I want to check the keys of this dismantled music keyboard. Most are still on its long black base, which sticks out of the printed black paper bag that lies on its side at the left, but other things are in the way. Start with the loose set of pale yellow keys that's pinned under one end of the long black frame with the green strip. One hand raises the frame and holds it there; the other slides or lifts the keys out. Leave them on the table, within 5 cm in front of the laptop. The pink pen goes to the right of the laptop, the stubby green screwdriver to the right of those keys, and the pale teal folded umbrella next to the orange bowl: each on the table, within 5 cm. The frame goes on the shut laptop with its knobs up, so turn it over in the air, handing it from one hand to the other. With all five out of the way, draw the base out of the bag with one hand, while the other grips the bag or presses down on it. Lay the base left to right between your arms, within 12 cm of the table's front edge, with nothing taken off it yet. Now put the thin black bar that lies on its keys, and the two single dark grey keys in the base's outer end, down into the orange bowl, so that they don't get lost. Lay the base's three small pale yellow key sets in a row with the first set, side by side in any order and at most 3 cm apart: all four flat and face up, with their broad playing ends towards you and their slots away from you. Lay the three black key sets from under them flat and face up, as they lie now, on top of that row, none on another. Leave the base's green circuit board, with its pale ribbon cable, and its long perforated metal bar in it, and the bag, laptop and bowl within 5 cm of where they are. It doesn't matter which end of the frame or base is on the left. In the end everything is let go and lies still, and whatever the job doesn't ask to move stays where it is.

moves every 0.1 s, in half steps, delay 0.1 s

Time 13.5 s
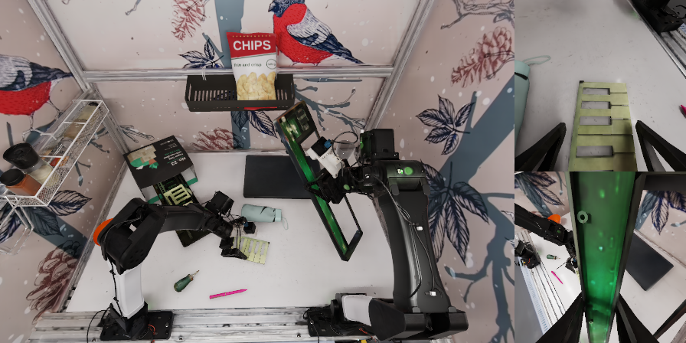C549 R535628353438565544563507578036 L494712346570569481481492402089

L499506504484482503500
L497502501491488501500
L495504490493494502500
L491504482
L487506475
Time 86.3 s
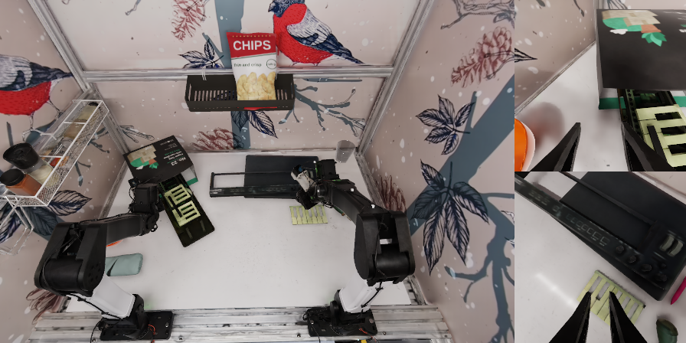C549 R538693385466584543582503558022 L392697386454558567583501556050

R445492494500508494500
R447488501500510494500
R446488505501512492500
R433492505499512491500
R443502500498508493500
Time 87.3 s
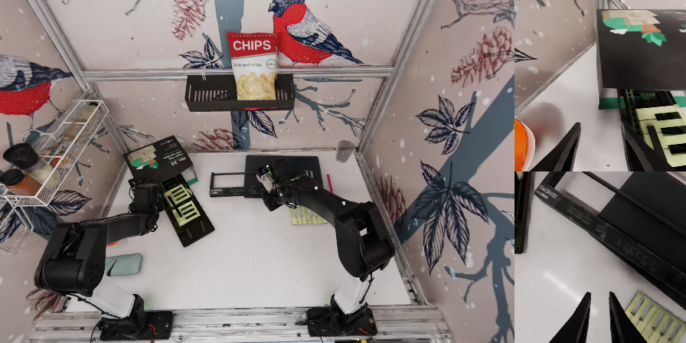C549 R507692381469588537581503559022 L392697386454558567583501556050

R445506501495510490500
R432504501497510491500
R444504498499508491500
R445506494497508491500
R444506498497510491500
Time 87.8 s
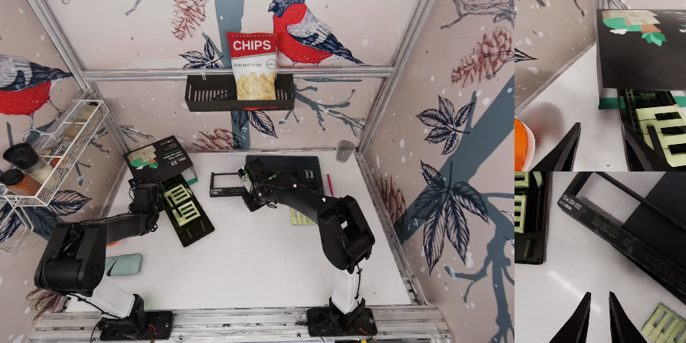C549 R492692380472590534581503558022 L392697386454558567583501556050

R430506500497510491500
R445508494497508491500
R446510492495508490500
R447510495495508490500
R433510499497508491500
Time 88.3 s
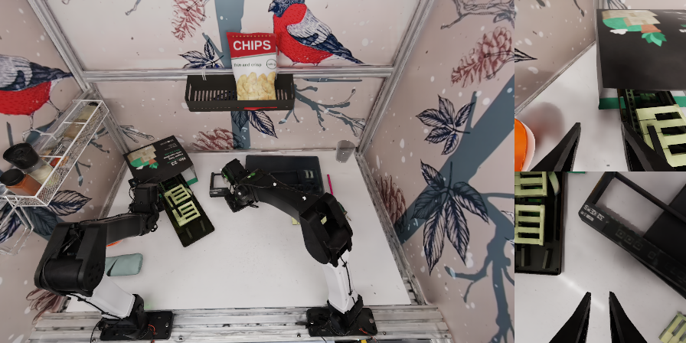C549 R478691379474592531582504557022 L392697386454558567583501556050

R448512493497506489500
R449522489496506488500
R448530491496508488500
R441534495496508488500
R452534492496506488500
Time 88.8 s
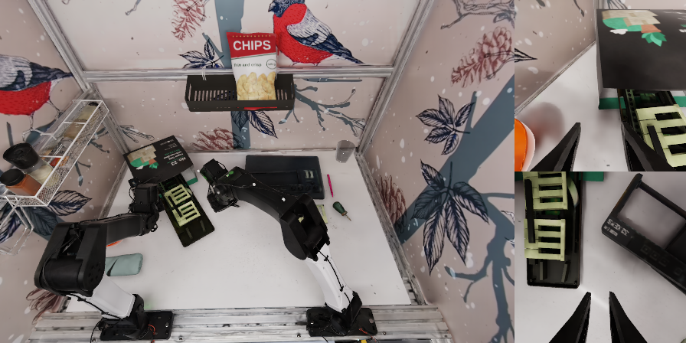C549 R463693378476593528582504557022 L392697386454558567583501556050

R467538491496506486500
R481540494498506487500
R484538499499506489500
R485538499499506489500
R485534499501504490500
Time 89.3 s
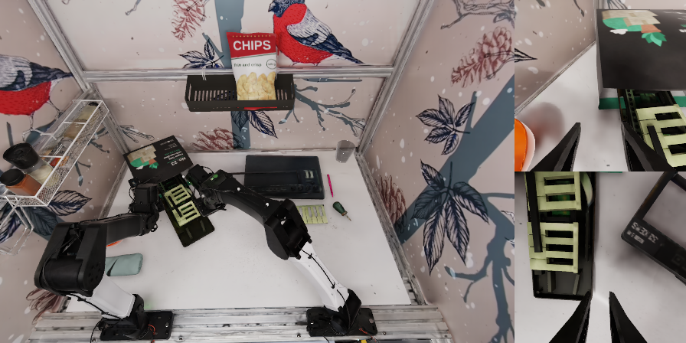C549 R455699376479595524582504557022 L392697386454558567583501556050

R490528499501504492500
R492526497501504492500
R492522499503504492500
R491524501503502492500
R492526499503502492500
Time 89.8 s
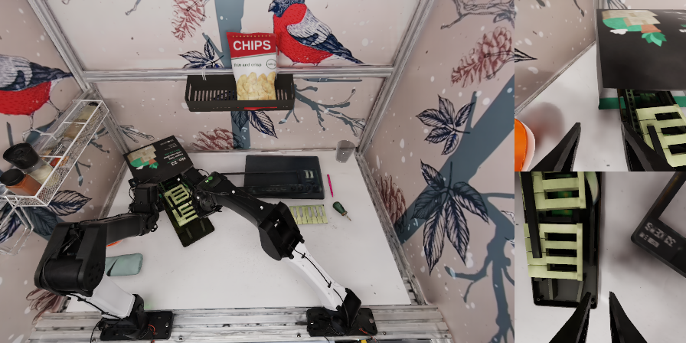C549 R452702376479595523583504556022 L392697386454558567583501556050

R496524501503502492500
R500520500503504492500
R502514501504504493500
R504512501504502493500
R503512503504502493500
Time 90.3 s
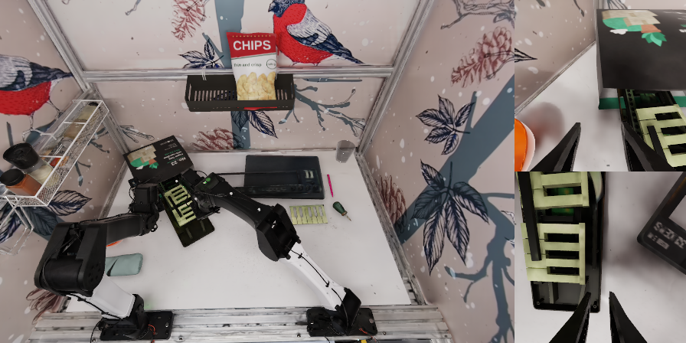C549 R451703376480595523583504556022 L392697386454558567583501556050

R503512503504502493500
R503512503504502495500
R504510501
R502506501
R502506501
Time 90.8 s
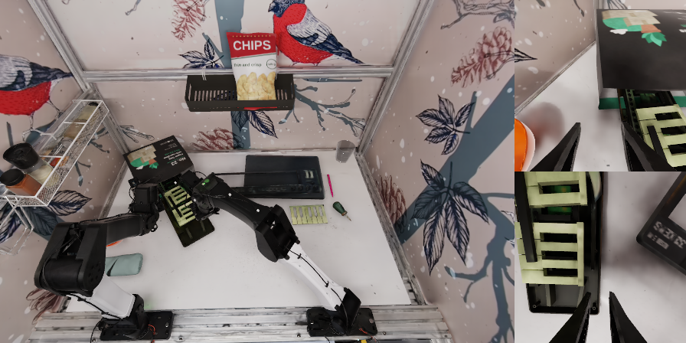C549 R451704376483595525583501555022 L392697386454558567583501556050

hold
hold
hold
hold
R497496501
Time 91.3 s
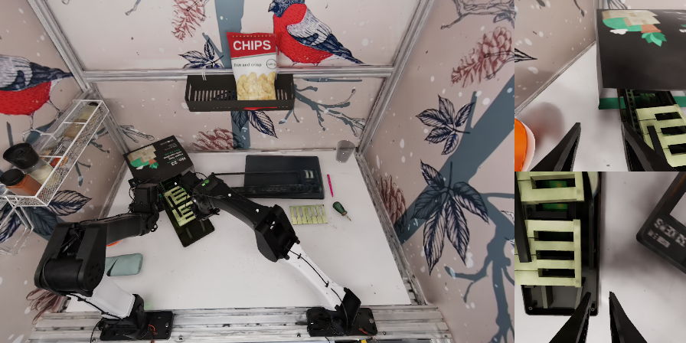C549 R452705376483595525583500555022 L392697386454558567583501556050

hold
hold
R498504499 L487508519
R497508497 L478516535
R497510497 L477516537
R497506497 L479512537
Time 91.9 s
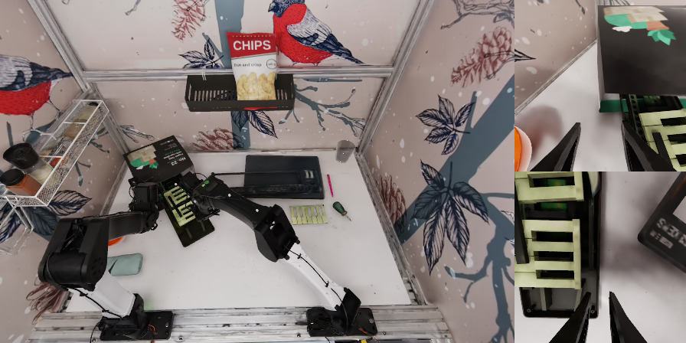C549 R452707376484596524583500555022 L389700389453559565582502557050

R494498500 L484506535504504499500
R494496500 L485506537504504499500
R496496499 L487506534504504499500
R496498499 L490504528
L492502525
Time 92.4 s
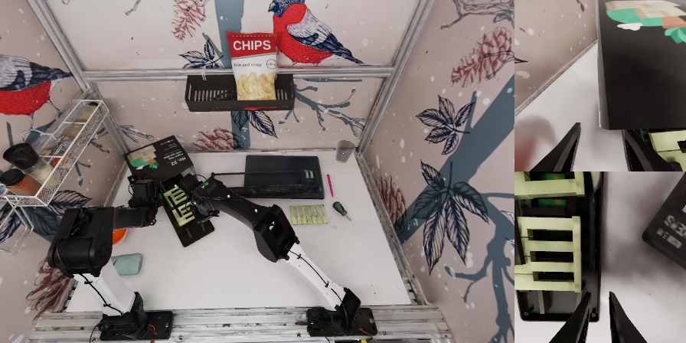C549 R451708376484596524583500555022 L386702394453559566582501557050

R498496499 L491502522
R498498499 L491504522
L491506522
R498494499 L494504517
R496492499 L496500513
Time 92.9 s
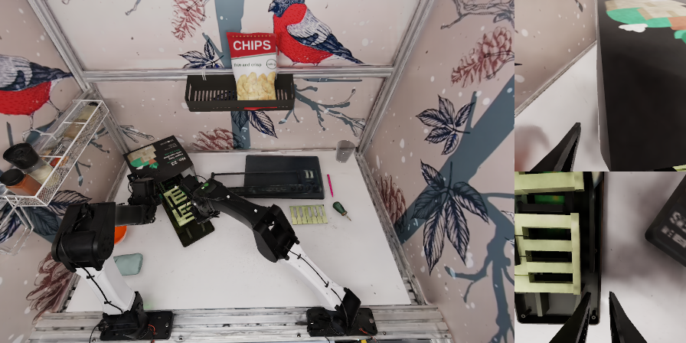C549 R451709376484596524583500555022 L384703397453559566582501557050

R498492499 L499498510
R498492499 L499498508
R498492499 L499498508
R498492499 L500500506
R500492500 L498498506
R500494500 L499498504
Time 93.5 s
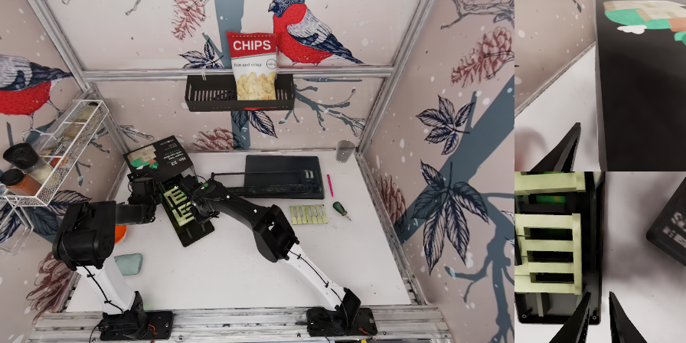C549 R451709375483596524583500555022 L384703398454558567583500556050

R500494500
R499492502
R499490502
R497490501
R497490501
R497490501
R497492501
R497492501
R499492502
R499492502
R499492502
R499492502
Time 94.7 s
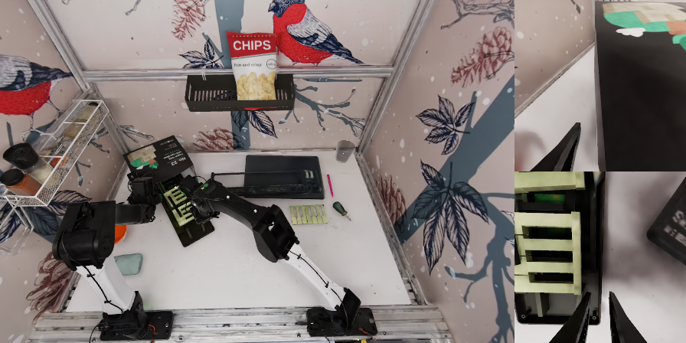C549 R451709375483596524583500555022 L384703398455558567583500556050

R499496502
hold
R500506500
R500514500
R500520500
R501530498
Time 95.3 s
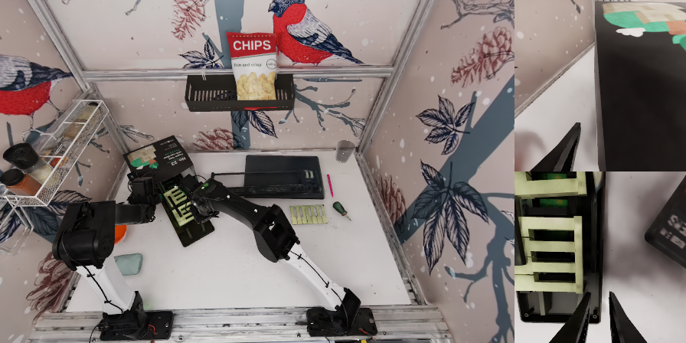C549 R451708376482595525583501555022 L384703398455558567583500556050

R503534499
R503536499
R503534499
R503528499
R503522499
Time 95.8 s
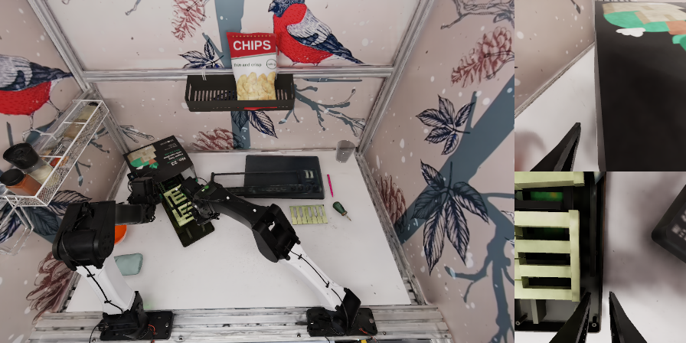C549 R451712376482595525583501555022 L384703398455558567583500556050

R503518499
R503518497
R503516497
R503510497
R503508499
